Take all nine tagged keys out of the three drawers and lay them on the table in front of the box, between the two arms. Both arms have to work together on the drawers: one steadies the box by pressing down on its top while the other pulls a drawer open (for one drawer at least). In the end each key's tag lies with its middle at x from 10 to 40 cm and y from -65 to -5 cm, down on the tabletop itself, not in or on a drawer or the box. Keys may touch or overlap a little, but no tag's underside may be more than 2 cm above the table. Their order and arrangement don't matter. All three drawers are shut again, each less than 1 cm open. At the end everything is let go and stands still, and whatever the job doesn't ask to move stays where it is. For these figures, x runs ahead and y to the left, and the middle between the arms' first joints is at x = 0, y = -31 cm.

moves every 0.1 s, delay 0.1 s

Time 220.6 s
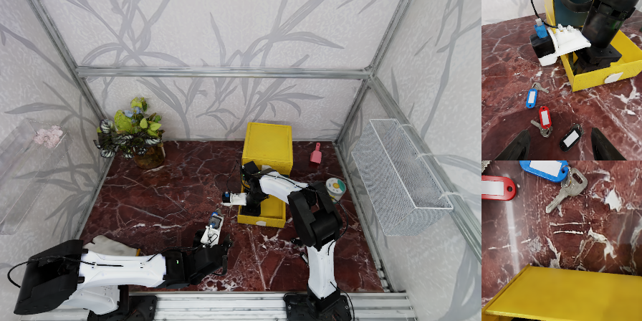C550 R505719360471596498502503600041 L484694330529552580594501465064

R497489494502499505500
R497488494503499505500
R497488495503499505500
R496489496502499504500
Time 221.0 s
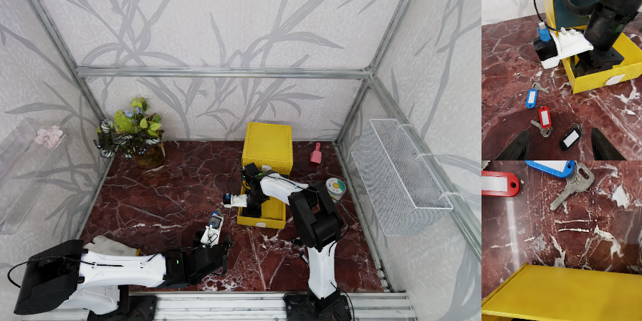C550 R505719359471596498502503600041 L484694330529552580594501465064

R496490500502499504500
R496492502502499504500
R496492502502499504500
R496491502502499504500
R496491502502499504500
R496492502502500504500
R496492502502500504500
R496491502502499504500
R496492502502499504500
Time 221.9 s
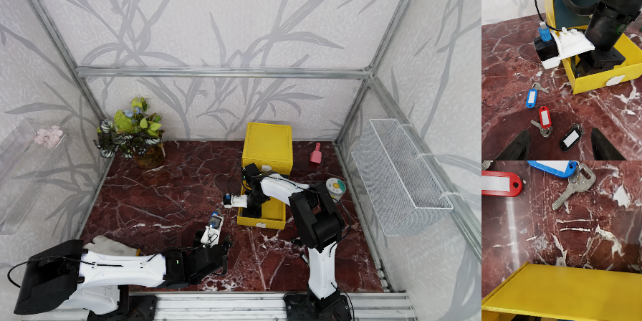C550 R505719358470595498502503600041 L484694330529552580594501465064

R497492502502500503500
R498493501502500503500
R499496501
hold
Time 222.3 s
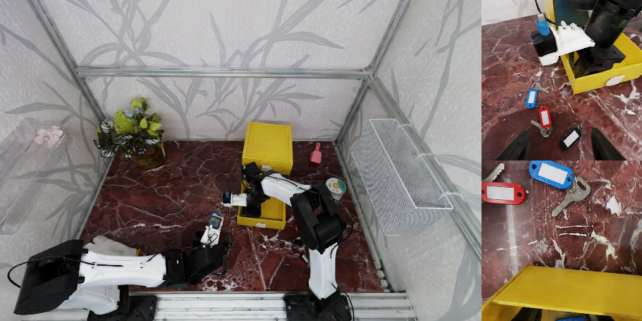C550 R504716359466594500502501600041 L484694330529552580594501465064

R502503498
R502504497
R502503498
hold
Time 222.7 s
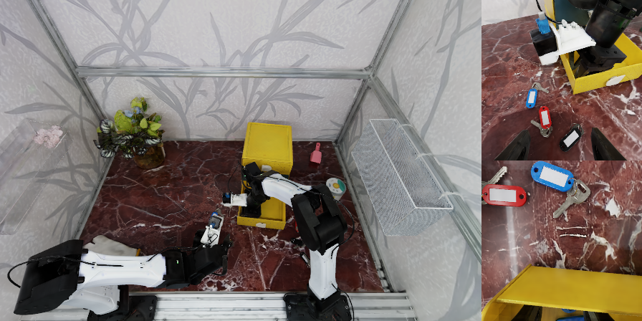C550 R504717359466594499502501600041 L484694330529552580594501465064

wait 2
R500502502
R500504503
R500506503
R500509503
R500512502
R501514501
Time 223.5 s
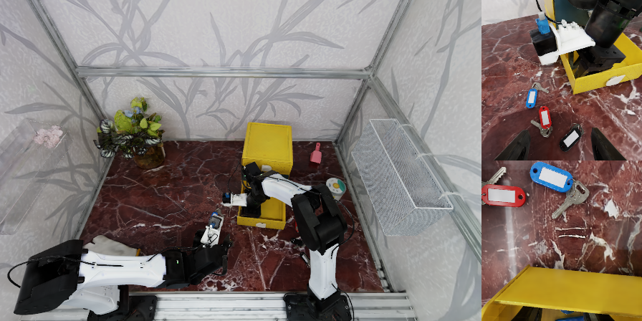C550 R503717360466594501501500600041 L484694330529552580594501465064

R501514500
R502513499
R502513499498500498500
R502512498497500498500
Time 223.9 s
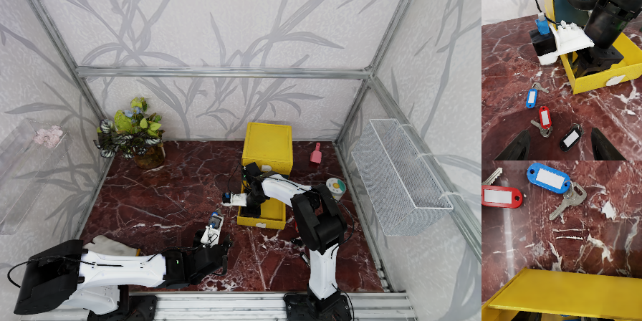C550 R503717360465594502501499600041 L484694330529552580594501465064

R502512498497500498500
R502512498497500498500
R502510499
R501505500
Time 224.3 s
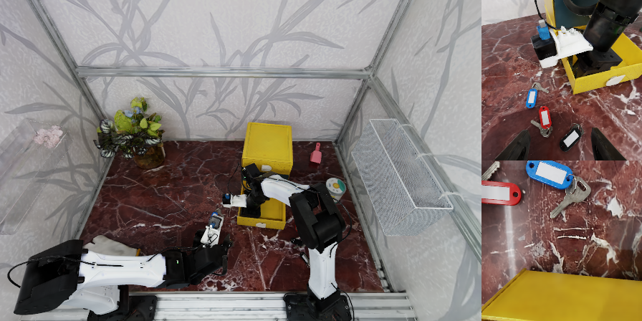C550 R504720359467594499501501600041 L484694330529552580594501465064

hold
hold
hold
R501502501500500500495
R502505501500500500495
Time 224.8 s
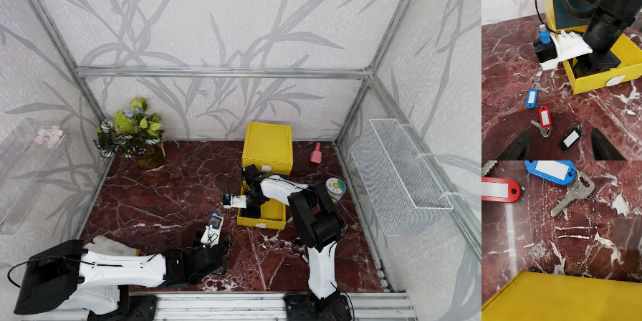C550 R504720359467594499501502600040 L484694330529552580594501465064

R502507501500500500493
R502507500500500500493
R502507499500501499493
R502506498499501499493
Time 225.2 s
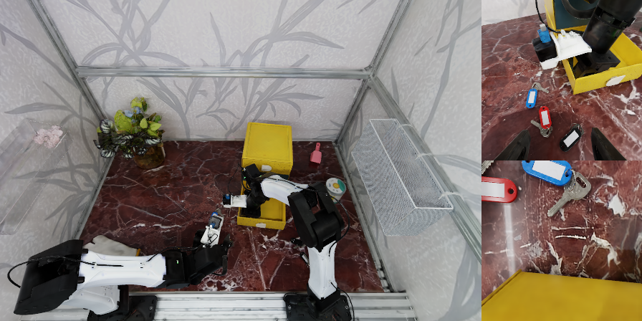C550 R504720360466594500501500600030 L484694330529552580594501465064

R503506497499501499493
R503506497499501499493
R503506497499500499493
R503506497499500499495
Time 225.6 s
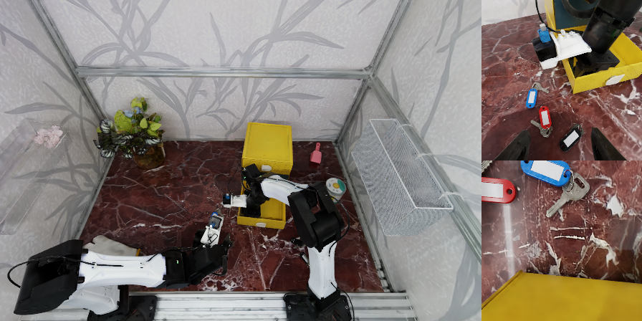C550 R504721360466594501501500600025 L484694330529552580594501465064

R503506496498500499495
R503505496498500499506
R502505496
R502504496
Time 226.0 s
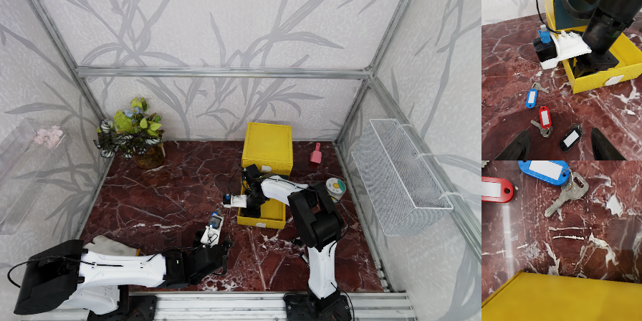C550 R504721360466594501501499600025 L484694330529552580594501465064

R502504496
R502504496
R502504496
R502503497
R502503497
R502502497
R502503497
R502503497
R502502497
R502503497
R502503497
R502503497
R502502497
R502497498
R502492498
R503484499
R505477499
R507465500
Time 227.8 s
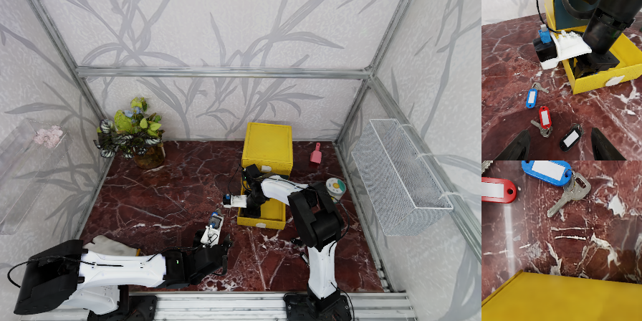C550 R504720359466594499501502600025 L484694330529552580594501465064

R508453502501500499500
R506439507504500499500
R502427512508500501500
R506421506510503503500
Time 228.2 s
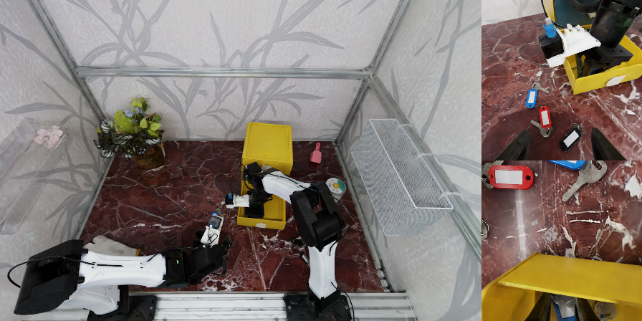C550 R507714357471595492502509600025 L484694330529552580594501465064

R512421496510506504500
R521438484508511503500
R525455477507514503500
R529472471506516502500
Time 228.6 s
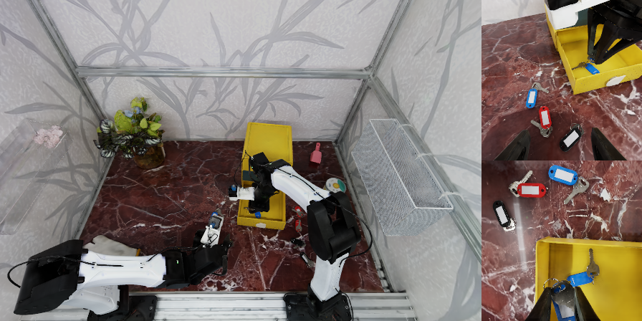C550 R513700352470595497509506599025 L484694330529552580594501465064

R519477484507513503500
R517475489509513504500
R517474491511514504500
R522475484511516504500
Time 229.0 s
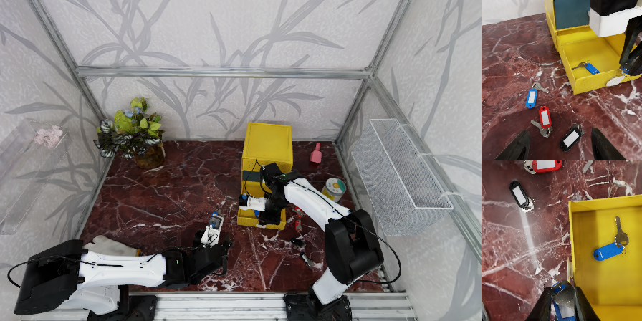C550 R522701341472596497521509597025 L484694330529552580594501465064

R515474492511513504500
R515475493511514504500
R518478490511515504500
R524481482510517503500
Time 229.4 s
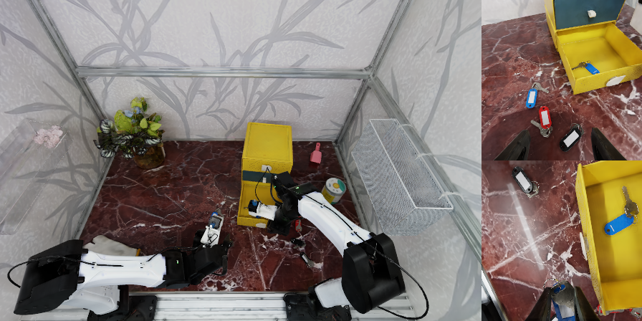C550 R529700333473596502534508594025 L484694330529552580594501465064

R517479491510513503500
R515485492510514503500
R518496489509517503500
R518499488509517502500
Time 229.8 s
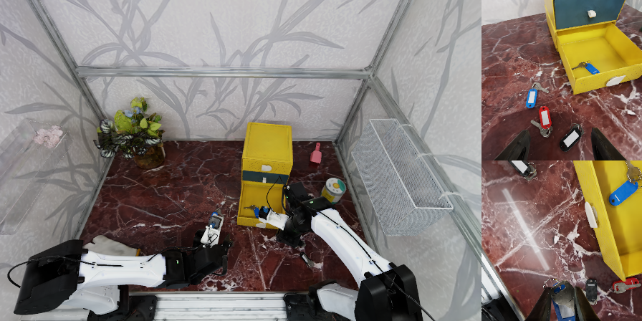C550 R537701325474596506547507588025 L484694330529552580594501465064

R511505499510518502500
R503513509511518503500
R501521513511518503500
R498508518513514503500
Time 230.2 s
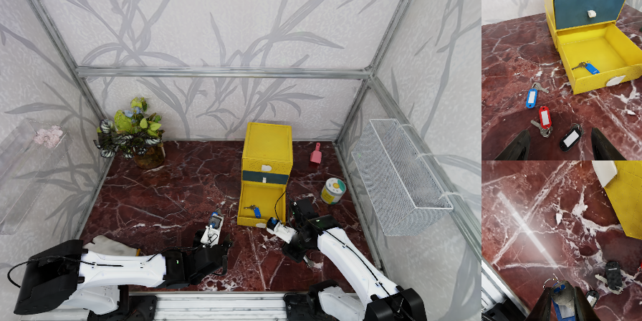C550 R541711317477597507561509579025 L484694330529552580594501465064

R495500527516511504500
R492497531517509504500
R492501527515508504500
R492500524514506503500
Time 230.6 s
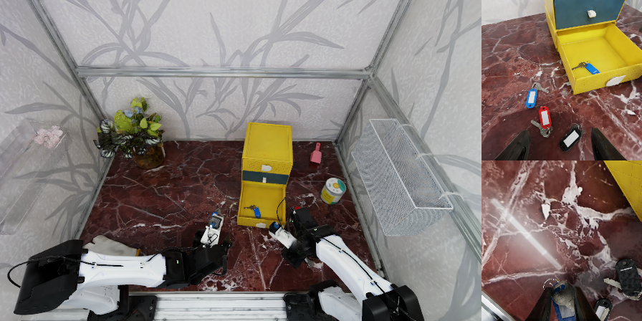C550 R542717317479597511569507572025 L484694330529552580594501465064

R492497525513505503500
R492492525514504504500
R492491525513503504500
R492491524513502504500
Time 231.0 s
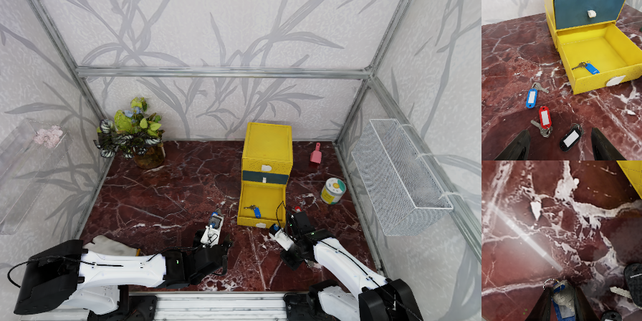C550 R542721318480597513571506570025 L484694330529552580594501465064

R492492524512501503500
R492493523512501503500
R492492523512501503500
R493492521511501503500
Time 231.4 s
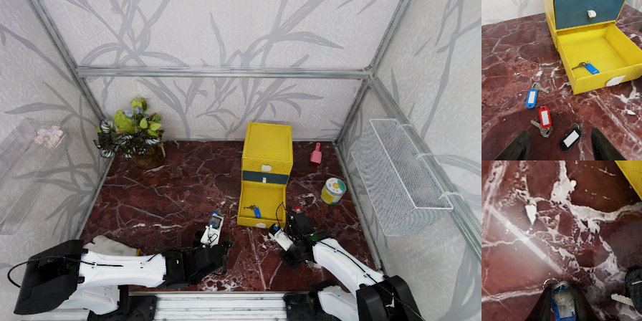C550 R542722319479597515572505570025 L484694330529552580594501465064

R494491518510501503500
R494491518510500502500
R494491518510500502500
R494491518510500502500
R494491518510500503500
R494491518510500503500
R494491518510500502500
R494491518510500503500
R494491518510500503500
R494491518510500503500
R494491518510500502500
R494491518510500503500
R500500500500500500500
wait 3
